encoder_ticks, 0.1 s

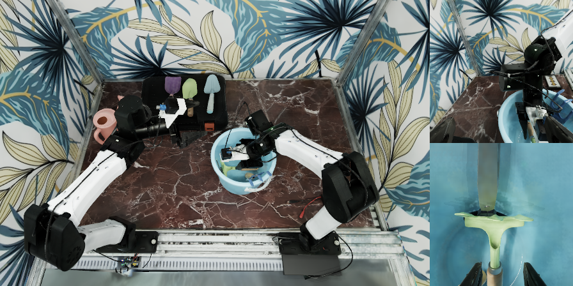R joints 30 92 61 -41 -25 -71, 262 -70 102, 2 51 -86, 96 22 16, 42. L joints -22 69 53 9 52 18, 283 52 341, 28 -96 -9, -95 -26 -19, 92. Camera -141 -10 940, 50 2 -87, 1 -100 -2
2394,3094,2747,1585,1765,1236,42,1801,2833,2656,2149,2645,2248,92

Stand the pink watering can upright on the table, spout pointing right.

2382,3086,2739,1581,1638,1254,46,1801,2833,2656,2149,2645,2248,93
